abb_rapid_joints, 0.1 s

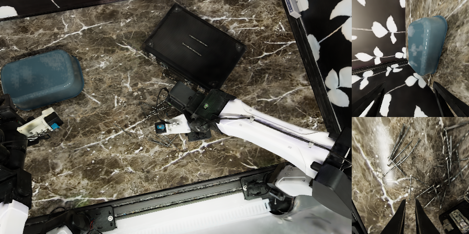R joints 42 96 63 -52 -5 -46, 218 -81 54, 0 14 -99, 100 -3 0, 19. L joints 15 61 28 7 7 95, 341 371 155, 89 10 -45, -44 -4 -90, 92. Camera 126 -9 747, 19 -5 -98, -20 -98 1
T_ROB_R: MoveAbsJ [42.1,95.7,62.9,-51.5,-5.3,-45.6], vmax, fine, tool0;
T_ROB_R: g_MoveTo 18.5;
T_ROB_L: MoveAbsJ [15.3,61.2,28.0,7.3,7.3,94.5], vmax, fine, tool0;
T_ROB_L: g_MoveTo 91.7;

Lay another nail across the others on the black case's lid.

T_ROB_R: MoveAbsJ [43.0,98.0,60.6,-47.2,-4.8,-42.7], vmax, fine, tool0;
T_ROB_R: g_MoveTo 19.3;
T_ROB_L: g_MoveTo 92.0;
